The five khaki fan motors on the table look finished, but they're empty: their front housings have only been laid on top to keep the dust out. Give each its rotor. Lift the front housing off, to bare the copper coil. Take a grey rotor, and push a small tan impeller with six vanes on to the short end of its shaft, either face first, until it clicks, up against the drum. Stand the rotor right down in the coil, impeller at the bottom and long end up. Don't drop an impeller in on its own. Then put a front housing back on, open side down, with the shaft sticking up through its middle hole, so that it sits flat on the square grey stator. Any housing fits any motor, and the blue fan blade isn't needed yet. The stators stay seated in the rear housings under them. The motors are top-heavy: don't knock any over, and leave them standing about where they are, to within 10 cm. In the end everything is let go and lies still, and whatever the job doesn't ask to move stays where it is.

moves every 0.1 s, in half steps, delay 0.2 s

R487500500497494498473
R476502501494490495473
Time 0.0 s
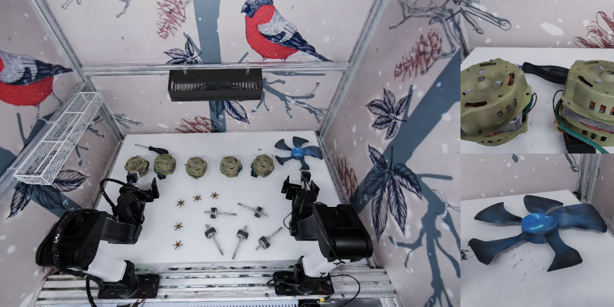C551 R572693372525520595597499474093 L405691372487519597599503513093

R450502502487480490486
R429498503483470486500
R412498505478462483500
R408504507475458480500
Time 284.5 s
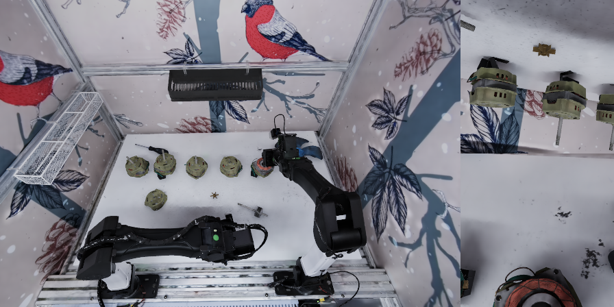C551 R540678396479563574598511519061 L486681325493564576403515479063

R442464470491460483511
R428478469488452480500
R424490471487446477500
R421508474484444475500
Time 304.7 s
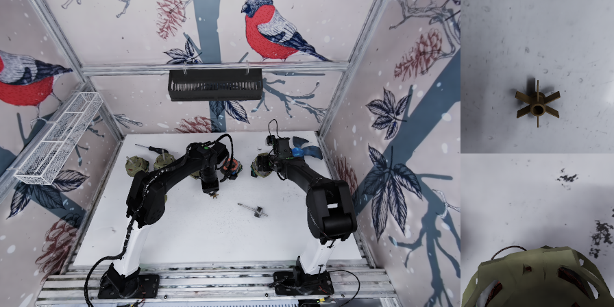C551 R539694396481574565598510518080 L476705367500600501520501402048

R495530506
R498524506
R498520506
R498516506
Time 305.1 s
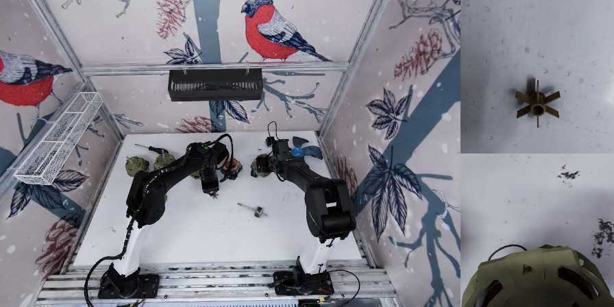C551 R538696397481573565598510518080 L476705367500600501520501402048

R498516506
R496516505
R498514503
R498506503
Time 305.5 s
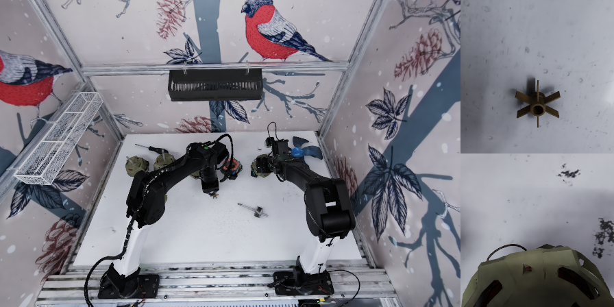C551 R538697397481574565598510518080 L476705367500600501520501402048

hold
hold
hold
hold
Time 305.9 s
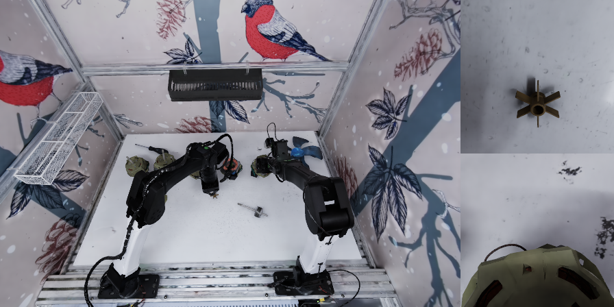C551 R538698397481574565598510518080 L476705367500600501520501402048

hold
L498516499
L498530499
L497546498
L497550498
L499546502
L502538504
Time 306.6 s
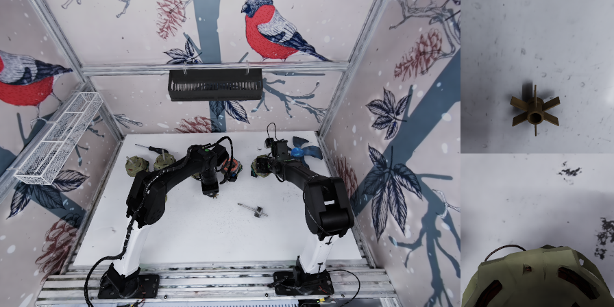C551 R538698397481574565598510518080 L476709366499600500520500402048

L502534504
L500532503
L498534499
L497534498
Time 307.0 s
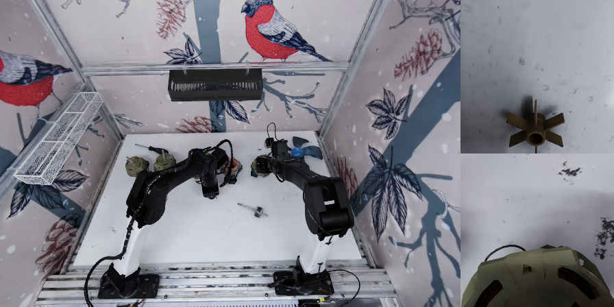C551 R538698397481574565598510518080 L476713367500600501520501402048

L497534498
L497534498
L497530498
L497524498
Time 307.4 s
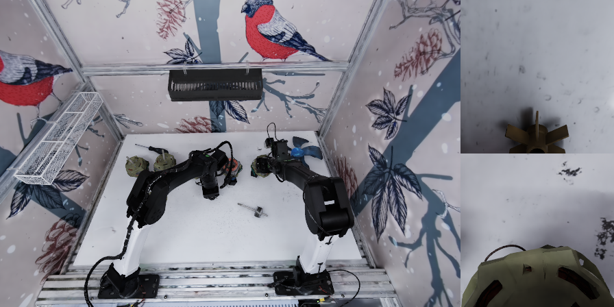C551 R538698397481574565598510518080 L476716367501600502520502402048

L495520496
L495518496
L497518495
L495518493
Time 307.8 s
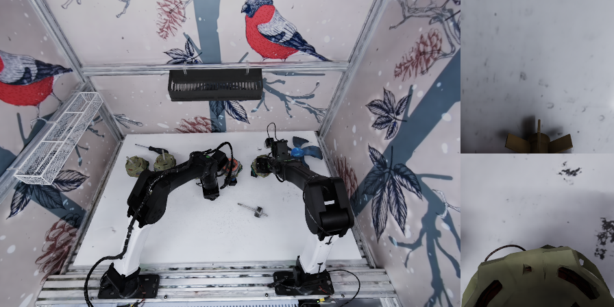C551 R538698397481574565598510518080 L476717367501600502520502402048

L495516493
L497510498
hold
hold
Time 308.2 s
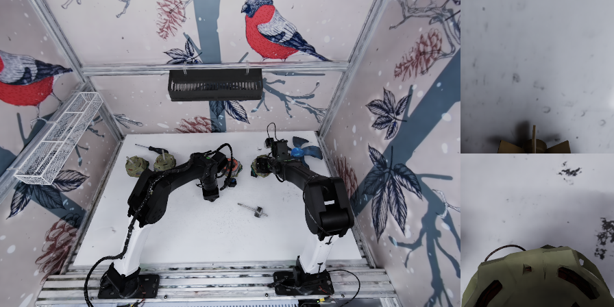C551 R538698397481574565598510518080 L476719366500600501520501402048

hold
hold
R500500500500500500514 L500498500501500498476
R500500500500500500514 L500498500501500498476
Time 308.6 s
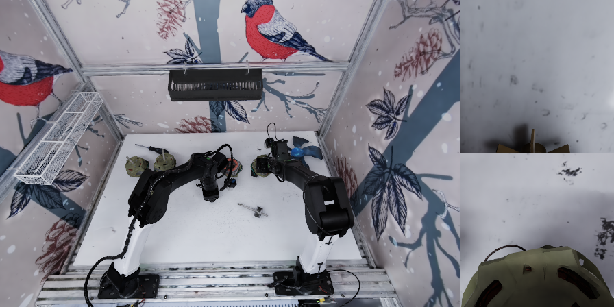C551 R538698397481574565598510518080 L476719366500600501520501402048

R500500500500500500510 L500498500501500498488
R503494500 L500498500500500500493
R504486501 L500498500500500500493
R507478501 L500498500500500500493
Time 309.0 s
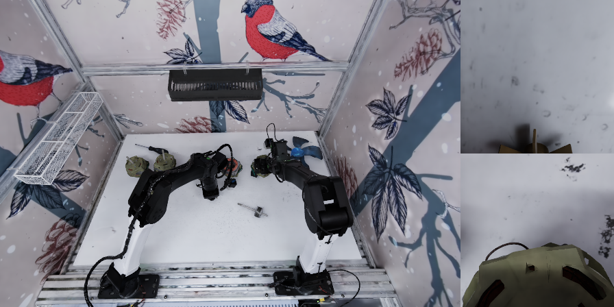C551 R538699397480574564598511518092 L476719366500600501520501402032

R512460497 L500488500
R517442495 L500480500
R520418481 L500460497
R523400465 L501440496
R529390441 L502420481505496494490
R533390426 L503408467511492486490
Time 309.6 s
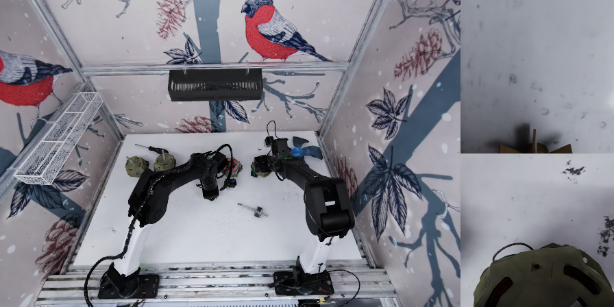C551 R538695396479575563598512518092 L475719366499600500520500402032

R528416420497496495500 L501402444519486476490
R523444419490492490500 L504404437525480469490
R516474434489490489500 L517426452524482470490
R507496439484482485500 L525432459526482467490
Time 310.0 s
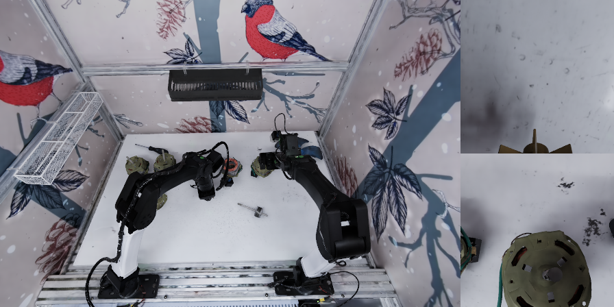C551 R541678388479572566598512519092 L472709360503600504524503403032

R499504440484474482500 L524436460529478464490
R495502448486474482500 L518442461525480469490
R494502447488470480500 L519430459527480465490
R489504446488466480500 L523424462530476462490
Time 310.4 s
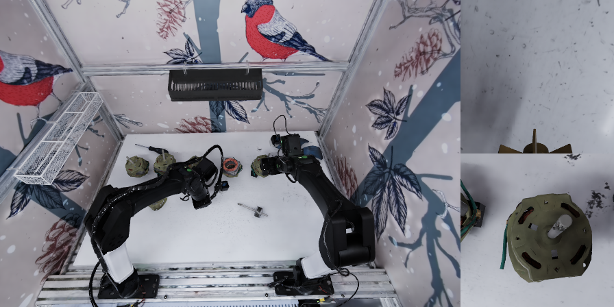C551 R541679380479579557597508525092 L471702349513598514533509406032

R490502451489468481500 L516438464525478469490
R490504449488466480474 L514432463528476468490
R489506446486464479474 L513428464530474465490
R490506451486468482486 L506438467526476470490
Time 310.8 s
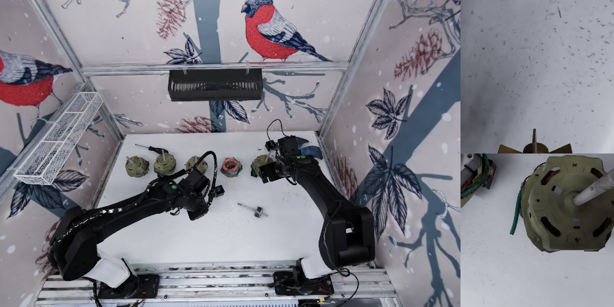C551 R539683374478585548593503538086 L471694340526593526542513410032

R492512448485468480500 L506430464528474468490
R492518445483466479500 L506428464529472467490
R496518451483470479500 L505438468526474470490
R497524449483468476500 L503432464526472467490
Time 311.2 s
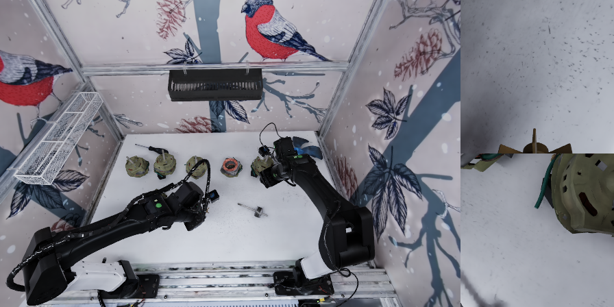C551 R536685368477589539586499551066 L471687331534586538551517416032

R498528448481466475500 L500428464527468465490
R500526452482470478500 L496436469525470469490
R499528446479468475500 L494432465526470467490
R502528443480466474500 L489434466526466467490
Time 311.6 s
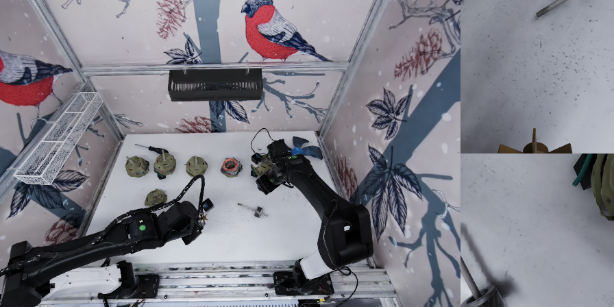C551 R533688362479593529577497564066 L472679321542576550559519422032

R502522448482470478500 L485444473522468472490
R504524447480468477500 L482452484519470476490
R507526447479470475500 L480460500516470480490
R505526448479470475500 L482466501515476484490
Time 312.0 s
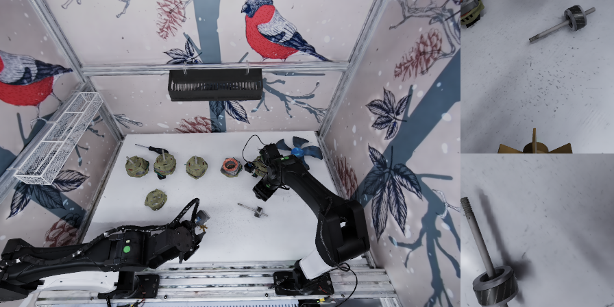C551 R530692356484597520566496575066 L473672312548565559567517427032

R507520452482474478500 L485470503511482486490
R511514457485476480500 L487476510509486489490
R513512461486480482500 L489478511506488492490
R513512464485482483500 L491482508505492494490
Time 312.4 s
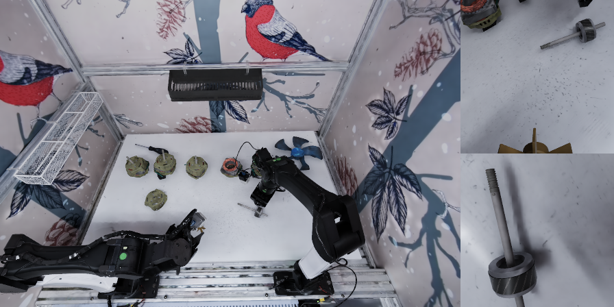C551 R528696350490599511555497583066 L471670311546560566573517434032

R513512464487484484500 L492482507505494494490
R513512464487484484500 L495482506505494494490
R513510464487484484500 L496482505505496494490
R514510466486486486500 L499488504504496495490
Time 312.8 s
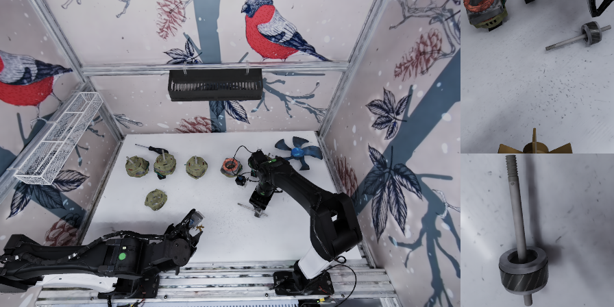C551 R527697348493600507549497587066 L471669311545559567575516436032

R518508471487490487500 L502490501
R520504475489492489500 L503494500
R519502479492494491500 L503496500
R517502478492494491500 L503496500
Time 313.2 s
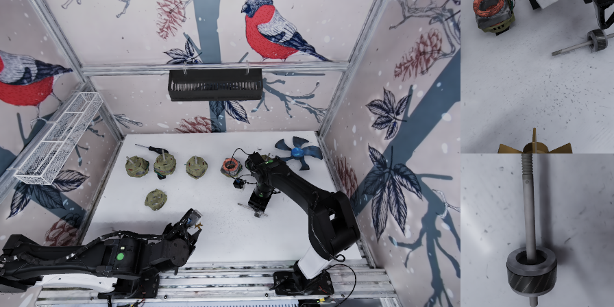C551 R526698346495600505545498589066 L470668312544557569577516438032

R516502480492494491500 L503496500
R515502481493496492500 L503496500
R511500486494498495500 L503496500
R506500492 L503496500
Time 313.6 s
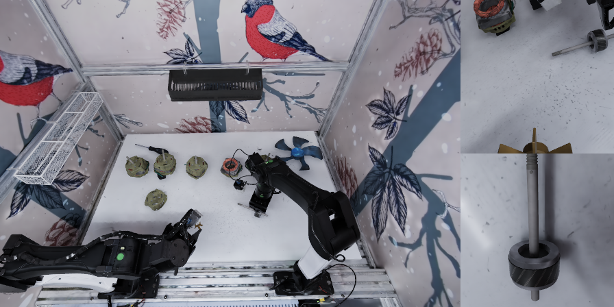C551 R528699345498600503543498590066 L470668312544557570577516438032

R504500495 L503496500
L503496500
L503496500
hold
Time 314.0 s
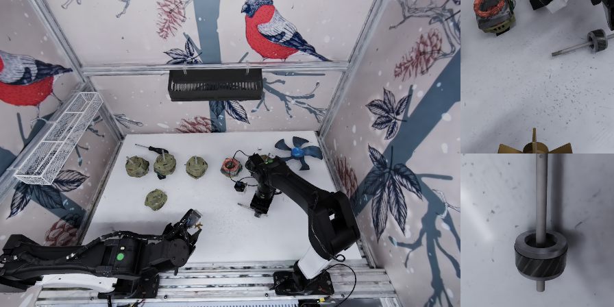C551 R529699343500600500542500591066 L470668312544557570577516438032

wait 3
R496524505
R493550505
R493568505500498500500
R492568507
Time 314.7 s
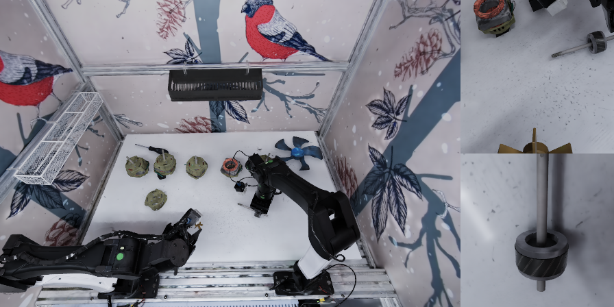C551 R529700343500600500542500591066 L470667312544557570577516438032

R490554513506500502500
R489538514508500503500
R490532513508500503500
R493530509
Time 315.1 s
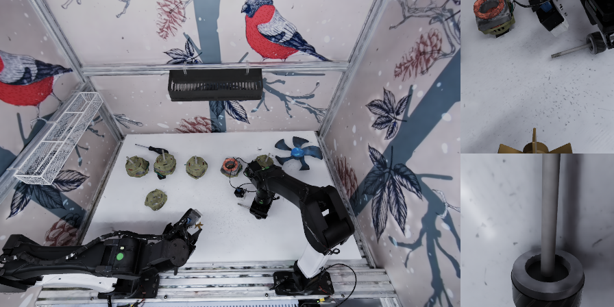C551 R529709343501600498542501591066 L470667312544556570577516438032

R493528505
R495526503
R493518505
R495518503
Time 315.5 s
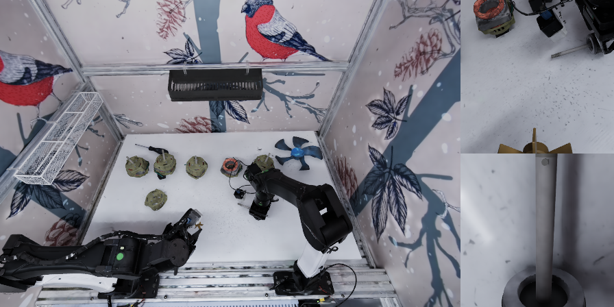C551 R528713343500600499542500591066 L470667312544556570577516438032

R496520502
R497522500
R498518499
R497512500
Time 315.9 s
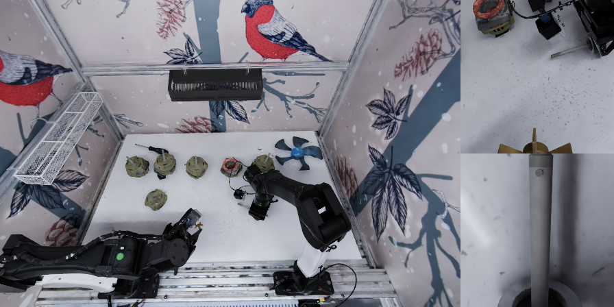C551 R528715344500600500542500591066 L470667312545557569577516438032

R497508500
R498508499
R498508499
R500508497
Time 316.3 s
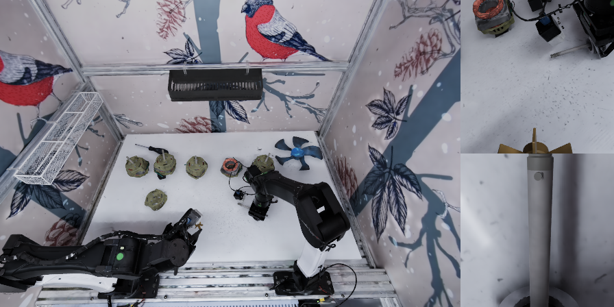C551 R528716344500600501542500591066 L470667312545557569577516438032

R498506499
R498504499
hold
hold
